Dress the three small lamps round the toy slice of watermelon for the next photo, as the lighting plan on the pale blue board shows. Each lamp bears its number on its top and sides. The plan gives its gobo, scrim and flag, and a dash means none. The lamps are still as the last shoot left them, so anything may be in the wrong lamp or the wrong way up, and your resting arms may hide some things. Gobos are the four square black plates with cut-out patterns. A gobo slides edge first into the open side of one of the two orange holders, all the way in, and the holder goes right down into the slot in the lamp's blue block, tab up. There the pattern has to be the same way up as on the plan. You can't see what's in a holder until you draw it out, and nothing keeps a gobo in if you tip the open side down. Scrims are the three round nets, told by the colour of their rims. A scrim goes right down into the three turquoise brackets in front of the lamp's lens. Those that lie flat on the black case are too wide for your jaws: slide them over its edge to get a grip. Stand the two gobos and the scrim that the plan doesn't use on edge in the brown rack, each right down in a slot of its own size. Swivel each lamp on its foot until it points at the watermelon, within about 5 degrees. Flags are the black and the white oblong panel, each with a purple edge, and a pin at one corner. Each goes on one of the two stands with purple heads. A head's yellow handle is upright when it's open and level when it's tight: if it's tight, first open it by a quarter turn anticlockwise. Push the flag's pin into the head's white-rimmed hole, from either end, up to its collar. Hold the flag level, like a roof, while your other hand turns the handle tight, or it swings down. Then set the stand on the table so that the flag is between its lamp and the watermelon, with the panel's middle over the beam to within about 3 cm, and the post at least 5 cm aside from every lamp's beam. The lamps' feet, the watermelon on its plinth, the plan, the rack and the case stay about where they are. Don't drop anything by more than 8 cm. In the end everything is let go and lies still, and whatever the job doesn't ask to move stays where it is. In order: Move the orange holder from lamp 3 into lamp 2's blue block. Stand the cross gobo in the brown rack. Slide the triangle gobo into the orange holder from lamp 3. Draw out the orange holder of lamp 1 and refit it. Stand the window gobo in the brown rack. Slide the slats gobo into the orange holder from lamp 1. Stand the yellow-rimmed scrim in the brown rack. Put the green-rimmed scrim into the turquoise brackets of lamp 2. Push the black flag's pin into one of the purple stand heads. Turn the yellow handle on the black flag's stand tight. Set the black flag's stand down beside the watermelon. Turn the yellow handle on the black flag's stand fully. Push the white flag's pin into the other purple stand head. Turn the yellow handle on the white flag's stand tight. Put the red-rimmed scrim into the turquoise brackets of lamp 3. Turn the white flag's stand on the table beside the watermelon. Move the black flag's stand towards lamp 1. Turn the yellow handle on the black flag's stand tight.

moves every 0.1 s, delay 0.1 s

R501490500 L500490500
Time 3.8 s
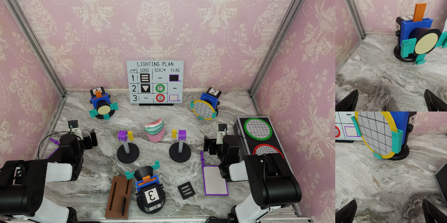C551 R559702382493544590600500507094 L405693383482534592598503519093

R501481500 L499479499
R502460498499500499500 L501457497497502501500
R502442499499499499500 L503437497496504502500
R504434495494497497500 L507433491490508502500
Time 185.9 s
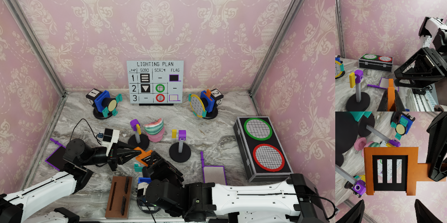C551 R496658332471530591443418509072 L481651334599492510509486401007

R521487492
R515495498501503498500
R510501501501502497500
R507501501
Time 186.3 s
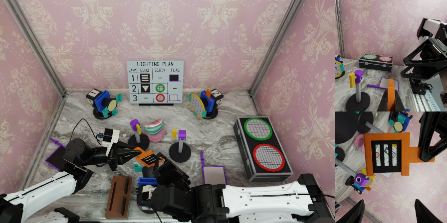C551 R500654328471530591444418509072 L481651334599492510509486401007

R505500501
R504499501
R504499501
R503499501
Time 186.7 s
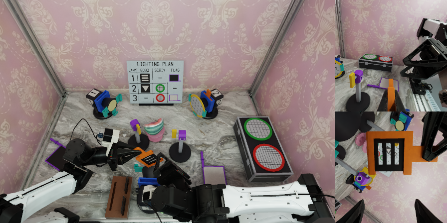C551 R501654328472530591443418509072 L481651334599492510509486401007

R502500501
R501502500
R501502500
R501502500
R500502500
R500502500
R500502500
R500502500
R500502500
R500502500
R504495502497502501500 L500496512500497500494
R508489505495504502500 L500492523500494501494
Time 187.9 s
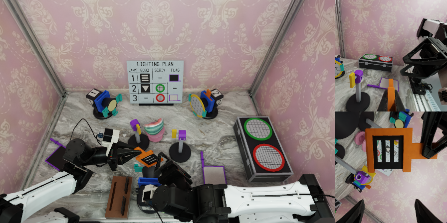C551 R502653329472529591443418509072 L481650334599492510509486401007

R508482510492506505500 L499489535499492502494
R506477514489507509500 L498492544496489504494
R504481515487507510500 L498497547495488505494
R502489514486506509500 L497500547494488505494
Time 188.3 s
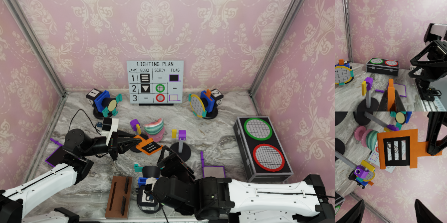C551 R505647332477533592447417517072 L481643343598491516515489402007

R501493514485506509500 L495502548494488506494
R501494514485506510500 L494503549493487506494
R499496509488504509500 L495506535494490505494
R499497508488504510496 L493507535494491506494
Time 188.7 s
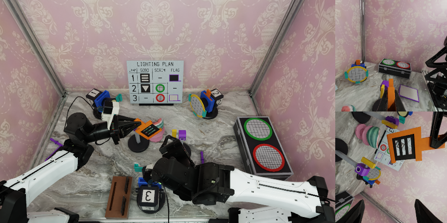C551 R507644338483541589455416530072 L479638357596494528527488404007

R498497510488504510500 L491507538494490506494
R499495514487506512500 L489503546495488507494
R497495510489504510500 L492506534496491506494
R497497509489504511495 L490509533495491506494
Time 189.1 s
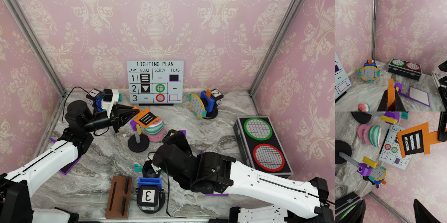C551 R509643342486548586462417540068 L477635369593498537537487408007

R497498510489505512495 L487510536495490507494
R499497514488507513500 L484507544495488507494
R497497510490505511500 L487509534495491506494
R496498510490505512500 L486511532495491507494
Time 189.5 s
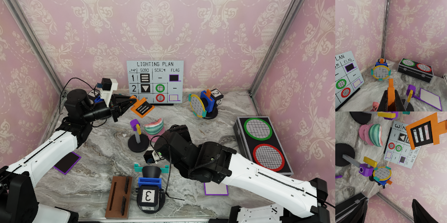C551 R510642346489555583471418550064 L473633380589503546546487412007

R497499511490505513495 L483513534494491508494
R498498515489507514500 L479510542495489508494
R496497510491505513500 L484512532495491507494
R495498510491505513500 L482515530494491507494
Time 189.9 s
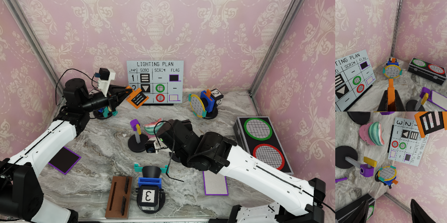C551 R512642351491560579481421558060 L468632391583508555556488418007

R496500512491506514500 L480516530494491508494
R498500517490508515500 L474514538494490509494
R496499512492505513500 L479515529495492507494
R495499512493505514493 L478519527494492508494
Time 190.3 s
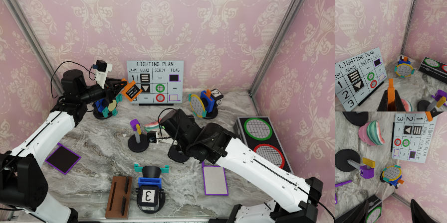C551 R513643355492565575492424565060 L461631401576514563565490425007

R495499513492506515493 L477521527493492508494
R497499518491508516500 L471519534493490509494
R494498514493506514500 L477518526494492508494
R495500513493505514500 L475522523493493508494
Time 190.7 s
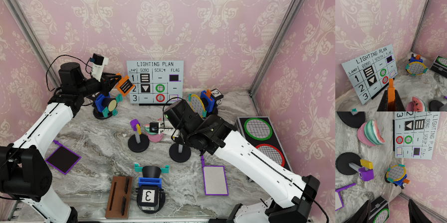C551 R515644360492569572504428570053 L454633410569521570572491432007

R496500515493506516500 L474524523493493509494
R498500520493508517500 L467524528493491510494
R495499516495506515500 L474523521494493508494
R493499516495505515492 L473527519493493508494
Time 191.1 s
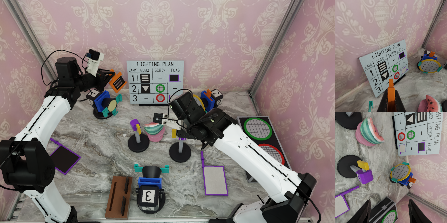C551 R518647365492573567516434574053 L445635417560528575579494439007

R494498519495506517492 L472529519492494509494
R497499525495508519500 L466528523492492510494
R494497520497506516500 L472526517493494508494
R493497520497505517500 L473531514492495508494
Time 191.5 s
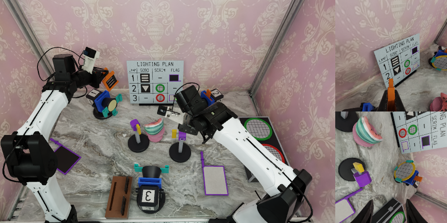C551 R520649370492577563527441576046 L436639424551535578584498446007

R494497523497506518500 L472533514492495508494
R497498528497508519500 L467535518492494509494
R495497523499506516500 L473531513493495507494
R496499526498507518492 L477535509493496506494
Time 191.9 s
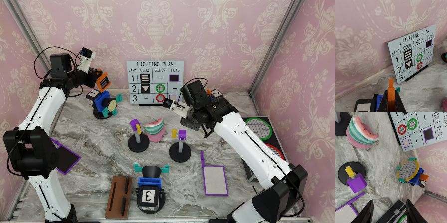C551 R523652375490579560539448576046 L427645429543542580588501452007

R500501532497509521492 L481537507494497506494
R501501530498508519500 L486531506495499505494
R503503532498509520500 L490527505495500503494
R502503533499508522500 L494521503496501502494
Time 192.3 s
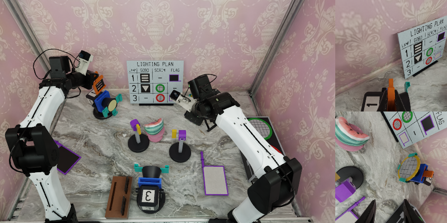C551 R528656383488581557552456573039 L422651431538547580590504456007

R500502529499507520500 L498515501497501501494
R505507532499508520492 L499511501
R506509533499508521492 L499511501
R505508530499507520495 L499511500
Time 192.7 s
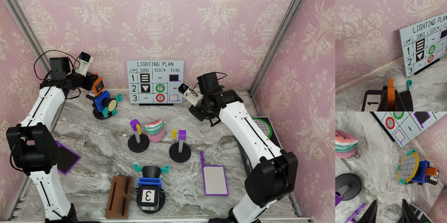C551 R532659390483581556565466568033 L421653431537548579590504456007

R510514531499508520500 L499510500
R510517530499508521500 L499509500
R510518529499507520500 L500507500
R511519529499507520500 L501505499
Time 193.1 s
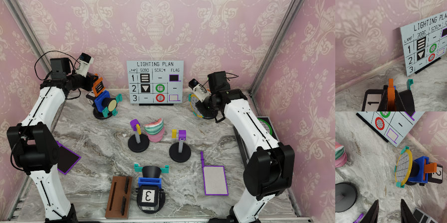C551 R539665398479580556576477561031 L420655432537549579589504456007

R509517526500506519500 L501501499
R507515523501505517500
R505512521501503516500
R500507517502502513500
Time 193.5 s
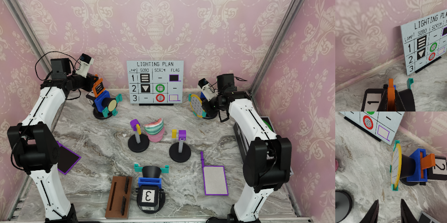C551 R546672404475579556583488554031 L420656432537550578589504455007

R498507515502501512500
R496506513502500511500
R497507513501500510500
R498508512501500509500
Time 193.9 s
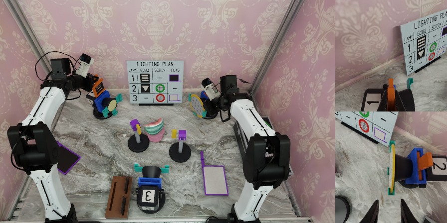C551 R548674407472577557586493551031 L420656431537550578589504455007

R498507511501500509500
R497506510501500509500
R497506510501500509500
R497505509501500508500
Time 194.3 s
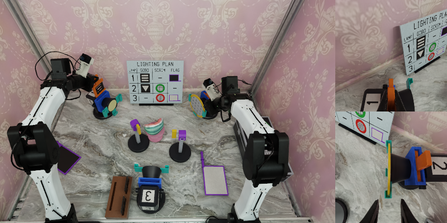C551 R549677409471577558587495550031 L421655431538550578589503455007

R496504508501499507500
R495502507501499507500
R494501506501498506500
R495501505501498506500
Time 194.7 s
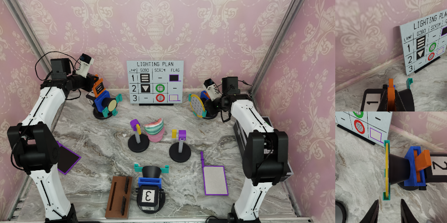C551 R550678410471576558587496549031 L421655431538550578589503455007

R495501505501498506500
R495501505501498506500
R495501504501499505500
R496500503501499504500
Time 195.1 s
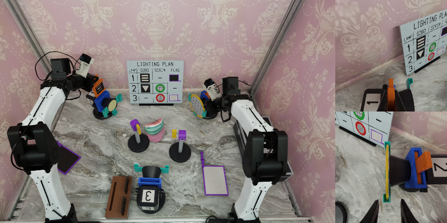C551 R549678411468575558587498549031 L421655431538550578589503455007

R497499501
hold
hold
hold
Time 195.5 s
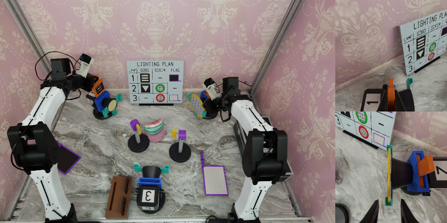C551 R548678411466574558586501550031 L421655431538550578589503455007

hold
L499502500499501499494
L498505500498501498494
L498506500497501497494
L498508501497502496494
L500507502497502497494
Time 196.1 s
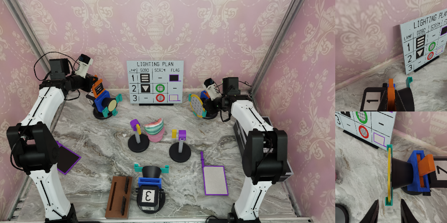C551 R548678411465574558586501550031 L420656431539550577589502454007

L501505503498501498494
L502501503
L502498503
L502497503
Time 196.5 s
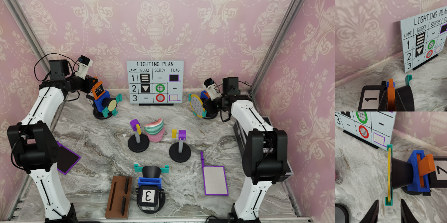C551 R548678411465574558586501550031 L419658431540552576589499454007

L502497503
L502498503
L502501502
L501503501
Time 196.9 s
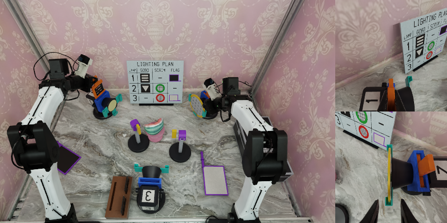C551 R548678411465574558586501550031 L419657431540551576589500454007

L501502500
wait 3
L502502500501500501494
L504504500502499502494
L504505499502499503494
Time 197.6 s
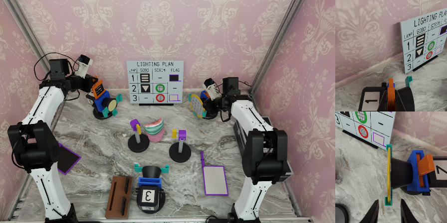C551 R548678411466574558587501550031 L419658431540551576589499454007

L503504499502499503494
L501497500503498503494
L500496500503498503494
L500495499503498503494
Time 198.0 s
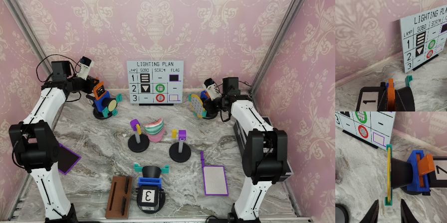C551 R548678411466574558587501550031 L420660431540552576589499454007

L500495499503499502494
L500495498502499502494
L500493498502499502494
L500491498
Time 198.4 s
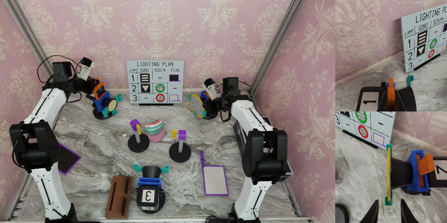C551 R548678411466574558587501550031 L420661432539552576589500454007

L500491498
L500491498
L500493499
L499496500
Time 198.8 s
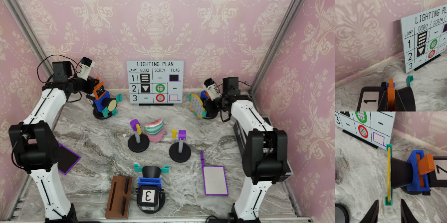C551 R548678411466574558587501550031 L420660431538551577589501455007

hold
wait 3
L498504501
L497506501
L495509501500499500494
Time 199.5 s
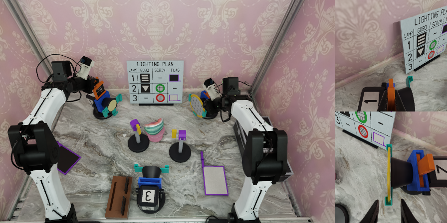C551 R548678411466574558587501550031 L420659431538551577589502455007

L496510501
L497508501
L498503501
L499503501
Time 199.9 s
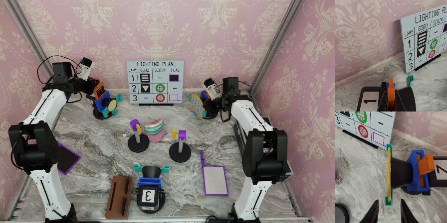C551 R548678411466574558587501550031 L420661431538551577589502455007

L499504501
L499504500
L499504500
L499503500
hold
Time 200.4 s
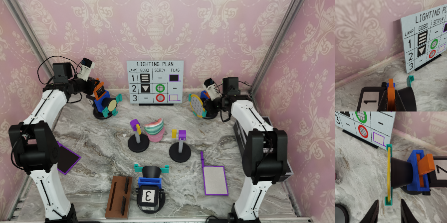C551 R548678411466574558587501550031 L420661431538551577589502455007

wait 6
L499507500
L499513499
L500523499
L500528500
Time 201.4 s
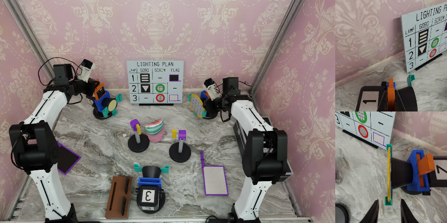C551 R548678411466574558587501550031 L420664431538551577589502455007

L500520500
L500519500
L500521500500500500494
L500524501
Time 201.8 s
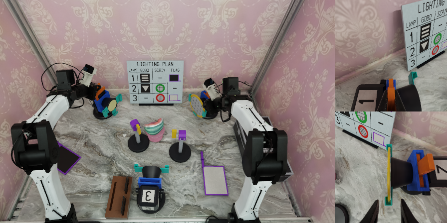C551 R548678411466574558587501550031 L420669431538550578589503455007

L500522501
L500519501
L499520501
L499522501
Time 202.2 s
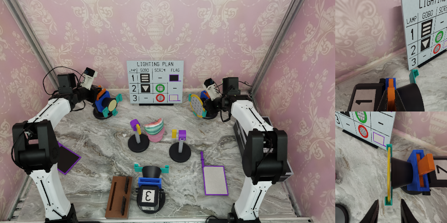C551 R548678411466574558587501550031 L420673431538549578589503455007

L500523501
L500524501
L500526501
L500525501497500501494
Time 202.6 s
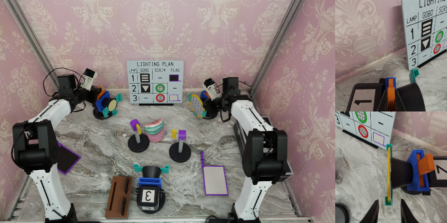C551 R548678411466574558587501550031 L420673431539548579589503454007

L500525501496500501494
L500524501496500501494
L500524501496500501494
L500524501496500501494
L500524501496500501494
L500523501496500501494
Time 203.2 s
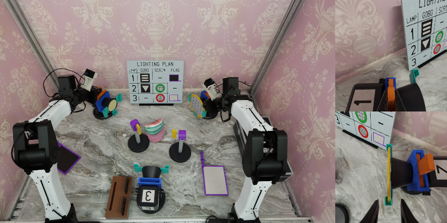C551 R548678411466574558587501550031 L420674431539547579589503454007

L500523501496500501494
L499522501496500501494
L499513499497500501494
L499501498
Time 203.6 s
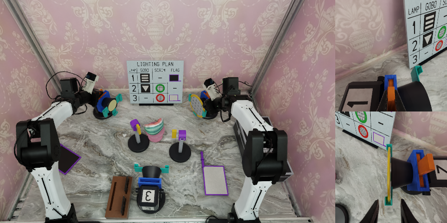C551 R548678411466574558587501550031 L420679432540548578589502454007

L499501498
L499501498
L499501498
L499501498
L499501498
L499501498
L499501498
L499501498
L498501498
R496505503 L498501498498499501516
R492510507 L499501498498499501516
R489517511499499499500 L498494494498499500513
R489523516 L498479492
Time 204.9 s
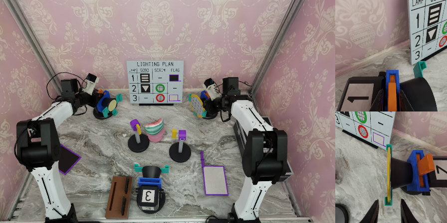C551 R548679411466574558587500550031 L419682431537552577589503455022

R488523516 L497472489
R488515517 L497466486502501498500
R491502515504501500500 L498467488503501498500
R493496514504501501500 L499467492504501498500
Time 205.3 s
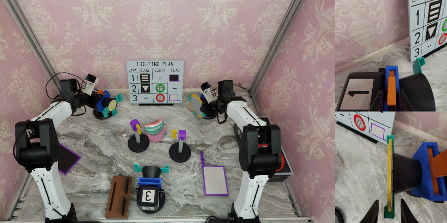C551 R546687413467577555586502550031 L418682429537555575589502455022

R494494512504501501470 L502466496506501497500
R494495510503500501470 L502466497507501497500
R494496510503500501489 L502466498507501497500
R494496510503500500500 L503466498507501497500
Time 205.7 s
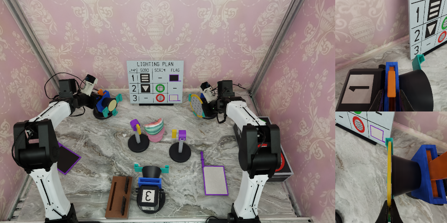C551 R546687414467576556587501550004 L418682428536556575589501455022

R495496509 L502467499507501497500
R496496507 L503474500506502497500
R496490507503499500497 L503485501504502497500
R496485506503499500497 L503495502502501498500
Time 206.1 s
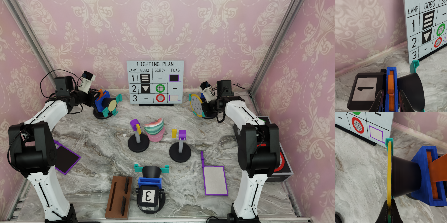C551 R546687415467576556587502549004 L417674427537552577589503455022

R497475506503499500497 L502499503
R498466505504498501497 L501500503
R498459505505498501497 L501500503
R498457504506498502497 L501501502
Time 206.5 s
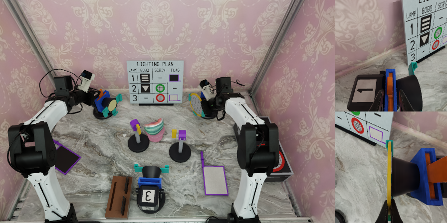C551 R545684415469578554588502548004 L418673427538550577589502455022

R498459504506498501497 L501502502
R498462504507498501497 L501503501
R498466503507498501497 L500503501
R499471502506498501497 L500503501
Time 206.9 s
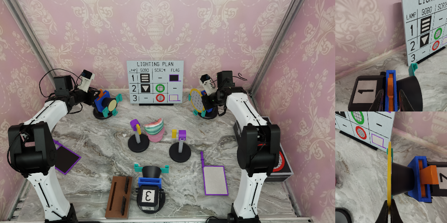C551 R545677416468578554588502548004 L418673427538550578589503455022

R499472501506498501497 L500503501
R500472500505498501497 L500503501
R500473499505498500497 L499503501
R500474498504498500497 L499503501
